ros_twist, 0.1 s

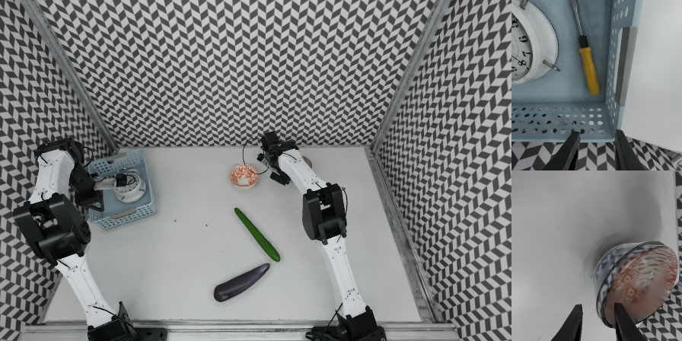R 538 -178 65, 37 -30 -88, 71 -52 48, 32. L 376 465 127, -3 -1 -100, -93 -37 3, 31. Camera -110 -52 895, 63 0 -78, -1 -100 -1

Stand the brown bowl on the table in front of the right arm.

right_twist: {linear: {x: 0.000, y: 0.000, z: 0.000}, angular: {x: 0.00, y: 0.00, z: 0.00}}
right_gripper: {position: 0.027}
left_twist: {linear: {x: -0.006, y: 0.003, z: -0.008}, angular: {x: 0.04, y: 0.03, z: 0.00}}
left_gripper: {position: 0.032}
